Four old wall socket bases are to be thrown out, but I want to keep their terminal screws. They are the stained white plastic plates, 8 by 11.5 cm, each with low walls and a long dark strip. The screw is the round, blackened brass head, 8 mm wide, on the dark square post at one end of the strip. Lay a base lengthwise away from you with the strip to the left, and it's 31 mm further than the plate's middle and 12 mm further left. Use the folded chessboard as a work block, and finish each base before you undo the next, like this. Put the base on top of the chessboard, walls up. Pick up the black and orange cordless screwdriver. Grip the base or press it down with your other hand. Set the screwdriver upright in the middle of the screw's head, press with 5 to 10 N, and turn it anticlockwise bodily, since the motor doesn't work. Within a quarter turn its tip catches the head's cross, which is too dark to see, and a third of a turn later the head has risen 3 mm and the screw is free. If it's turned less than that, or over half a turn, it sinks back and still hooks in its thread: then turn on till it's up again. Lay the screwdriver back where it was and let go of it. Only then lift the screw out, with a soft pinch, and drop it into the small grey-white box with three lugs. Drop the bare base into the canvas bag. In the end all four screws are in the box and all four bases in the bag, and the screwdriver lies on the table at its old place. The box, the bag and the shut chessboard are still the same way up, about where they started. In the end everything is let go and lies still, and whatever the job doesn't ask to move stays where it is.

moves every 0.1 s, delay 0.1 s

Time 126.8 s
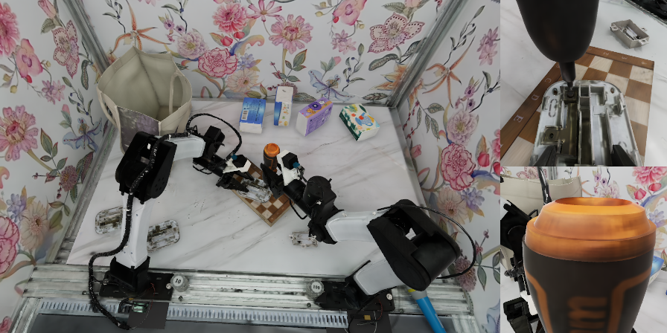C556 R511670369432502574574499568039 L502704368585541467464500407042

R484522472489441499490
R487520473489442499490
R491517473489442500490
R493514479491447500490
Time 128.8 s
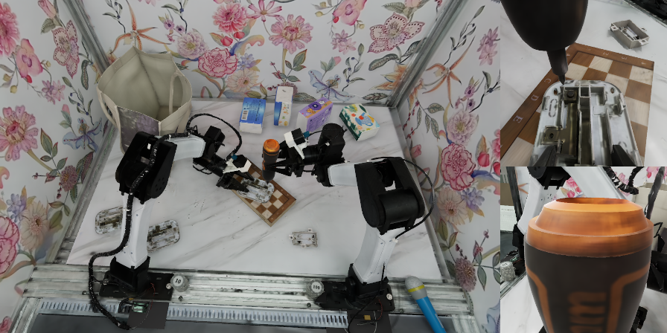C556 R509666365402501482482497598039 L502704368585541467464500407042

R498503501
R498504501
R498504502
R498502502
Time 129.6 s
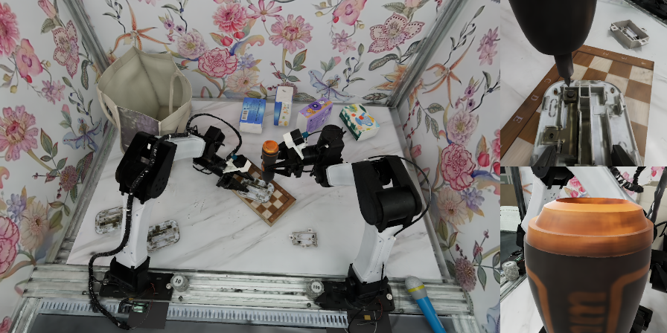C556 R509667365402501480480498598039 L502704368585541467464500407042

hold
hold
R497489514501518501490 L500500501
R494477527503535503490
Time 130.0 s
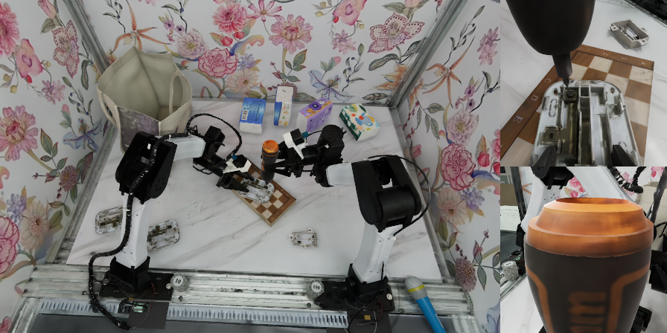C556 R509667366402501482482498598039 L502704368585541467464500407042

R501475529503552504490 L500500502500499500490
R511475524505561505490 L501500502
R521480519504566506490 L501500502501498500490
R528482520504569507490 L501500501
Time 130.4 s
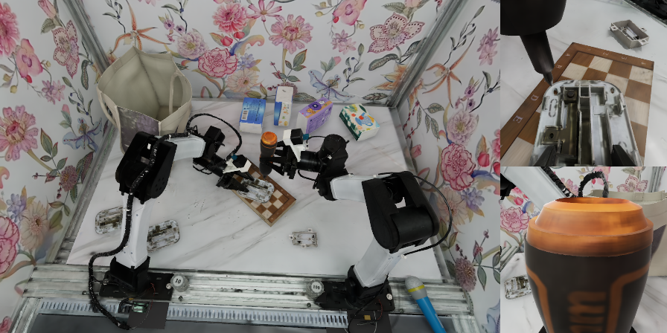C556 R507662370403499525525499597039 L502704368585541467464500407042

R533481518504569508490 L500500501501497500490
R538478515504570509490 L499500502502496502490
R539482512502570509490 L499500502502496502490
R540488509500571508490 L499500502502496502490
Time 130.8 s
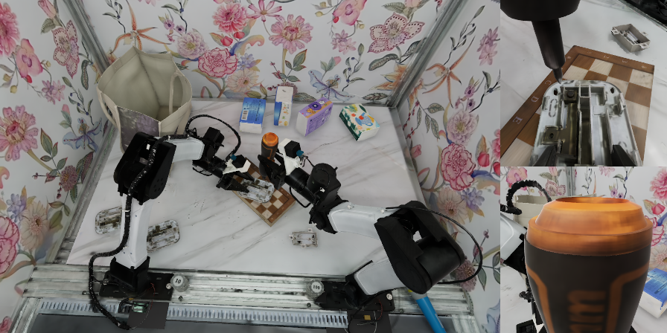C556 R509660372437496578578503563039 L502704367587539469466500406042

R539499503498571505490 L499500502502497502490
R537506498496571503490 L499501501502497502490
R528508498497568501490 L499501501501498503490
R520505495498564500490 L499501500501498503490
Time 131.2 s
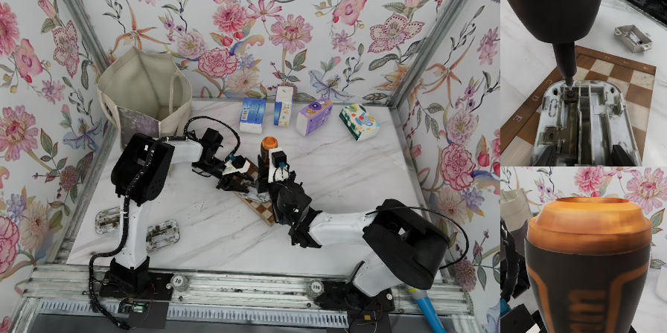C556 R510665372481501598598503519039 L502704367587539471468500405042

R520503497500552499490 L499501501501498503490
R522502499500541499490 L499501501501498503490
R524500499500527499490 L499501501501499503490
R520497498500517500490 L499501501501499503490
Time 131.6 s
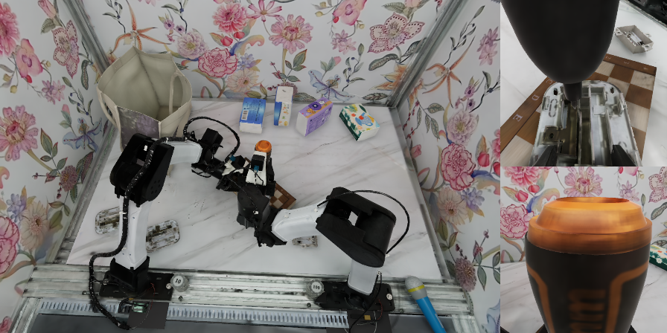C556 R510668372526502597597500474039 L502704367588539471469500405042

R514496498500509501490 L499501501501499503490
R509495499501505501490
R505495500
R504495501
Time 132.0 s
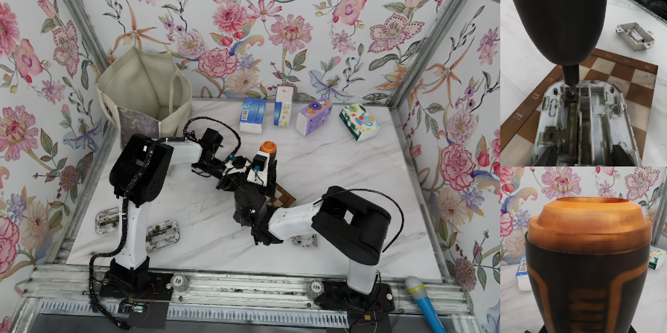C556 R514668371536501593593500464039 L502704367587541472470500405042

R503497501
R502498501
hold
hold
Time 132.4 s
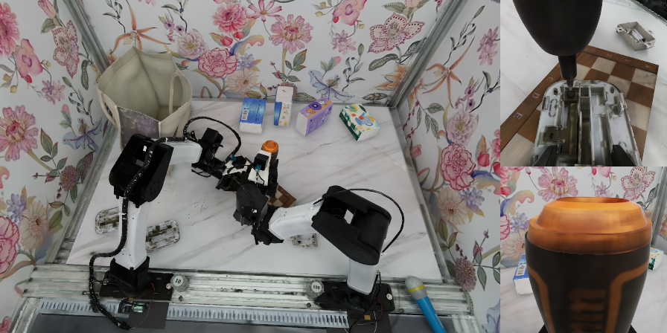C556 R515667372537501593593501463039 L502704367587541472470500405042

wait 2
R499506501499500498490
R498511501498500497490
R497515502497500496490
R497517502497500495490
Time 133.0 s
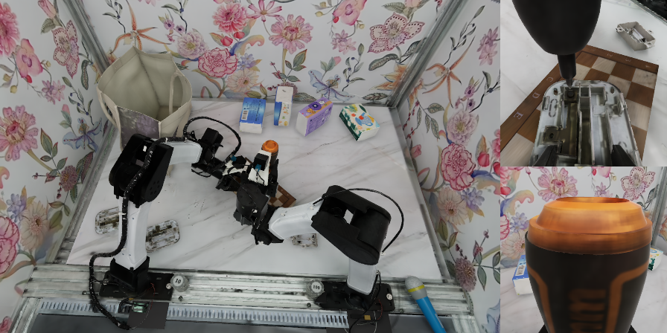C556 R515667372537501593593500463039 L502704367587541472470500405042

R497512501498500496490
R498506501
R498505500
R498505500
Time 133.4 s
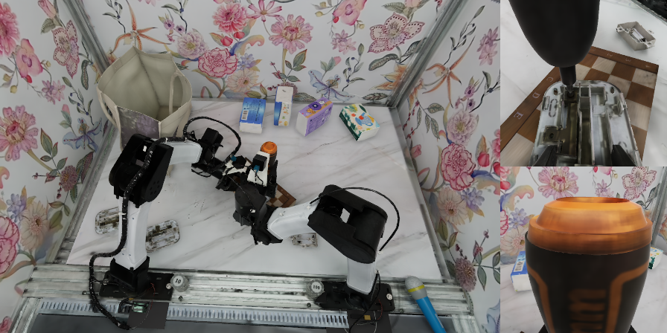C556 R514669372537501593593498463039 L502704367587541473470500405042

R498505500
R498505500
R498505500
R498504500
R499504500
R499504500
R500504500
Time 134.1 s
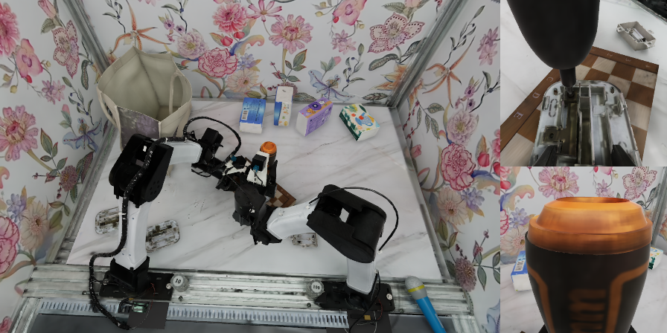C556 R514670372537501593593497463039 L502704367587541473470500405042

R500503500
R500503499
R500503499
R500503500
R500503500
R500503500
R500503500
R500503500
R500502500
R500502499
R501502500
R501502500
R501502500
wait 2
R504508499499500498490
R507514498498500496490
R503517499497497495490
R498519500497495494490
R495522501495486493490
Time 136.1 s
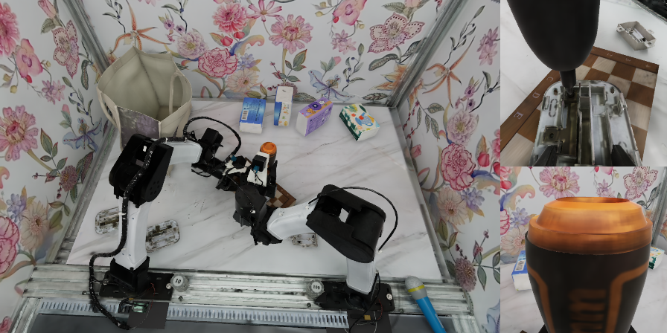C556 R514670372537501593593498463039 L502704367587542473470500405042

R493526502494477493490
R490528500493466493490
R488531497492459493490
R486533494491455494490
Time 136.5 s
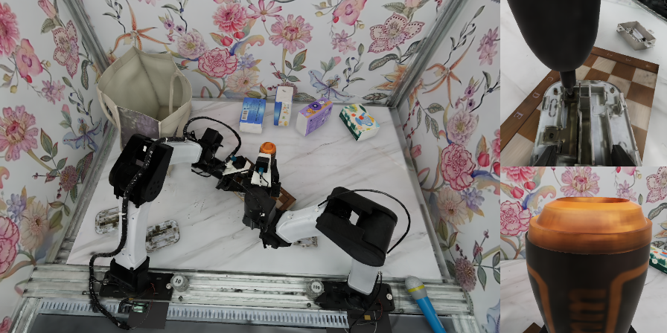C556 R513670372513501599599498487039 L502704367587542473470500405042

R485536490489452493490
R483537487488450493490
R482539482487449493490
R482538479487449493490
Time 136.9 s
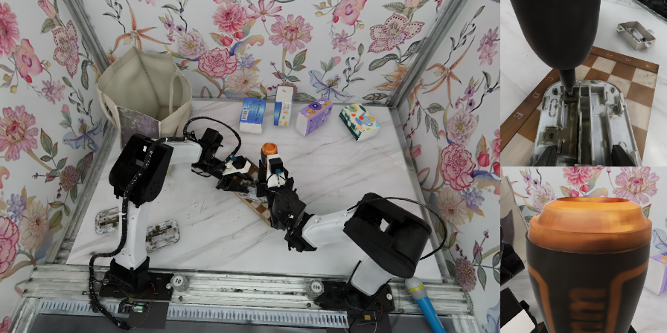C556 R511670371471500596596499529039 L502704367587542473470500405042

R483538475487448494490
R483537474486448495490
R484537473486448496490
R486534472486449496490
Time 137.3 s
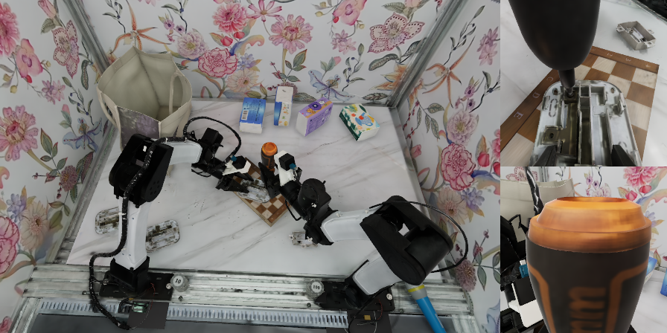C556 R510670370434500575575499566039 L502704367587542473470500405042

R489532471486449497490
R492529472485450497490
R495527472485451497490
R497524473486452497490
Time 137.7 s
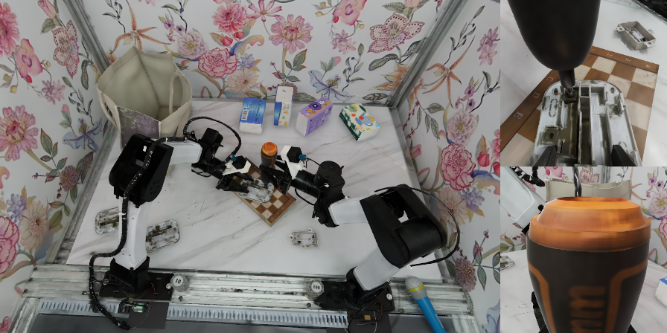C556 R508670368408500540540499592039 L502704367587542473470500405042

R500522474486453498490
R502519480488456498490
R503516486489460498490
R502516492490469498490
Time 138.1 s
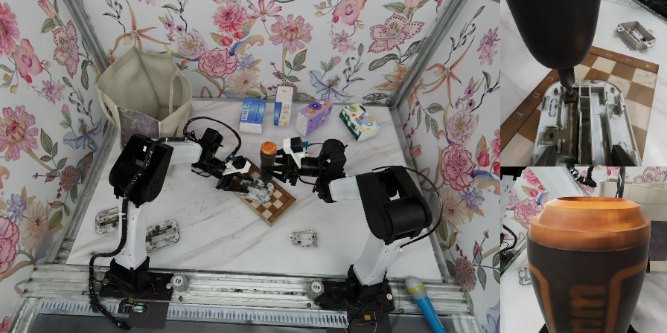C556 R508669367400501499499500600039 L502704367587542473470500405042

R502515496492477499490
R503515495494487499490
R503515496496493499490
R502501495501498500490
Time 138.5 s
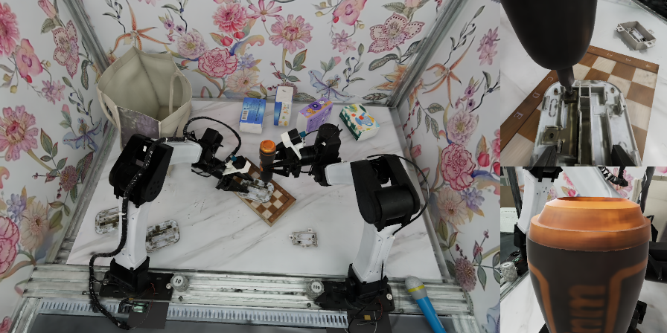C556 R508669366402501480480501598039 L502704367587542473470500405042

R500486494505499502490
R500490496504500501490
R500493496
R500493497
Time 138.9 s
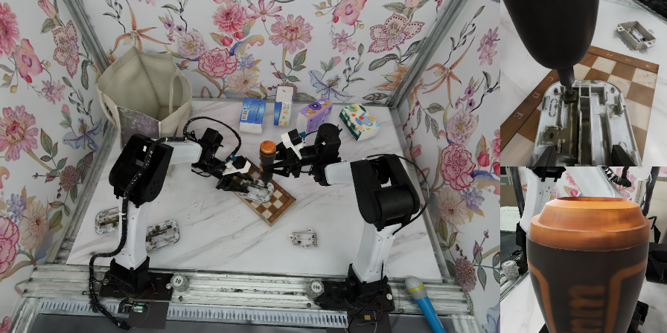C556 R508669366402501480480501598039 L502704367587542473470500405042

R500493497
R501493497
R501493497
R501493497
R501493497
